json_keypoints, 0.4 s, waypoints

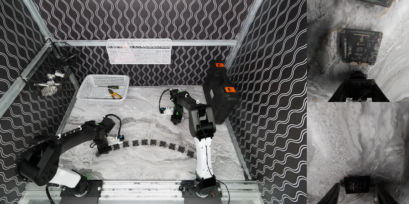R 412 -213 17, -2 -1 -100, 97 -26 -1, 56. L 200 218 29, -1 4 -100, -91 -41 0, 37. Camera -125 -62 879, 63 0 -78, 0 -100 0
{"right": {"points": [414.3, -212.0, 137.2, 375.4, -203.6, 17.8, 449.2, -223.3, 16.8]}, "left": {"points": [200.9, 213.8, 148.7, 173.6, 206.4, 28.7, 225.6, 229.6, 28.9]}}

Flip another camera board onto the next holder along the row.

{"right": {"points": [410.6, -213.3, 132.6, 372.8, -204.3, 12.7, 447.0, -224.2, 12.4]}, "left": {"points": [203.2, 212.3, 145.5, 179.0, 205.3, 25.4, 226.4, 226.1, 25.7]}}
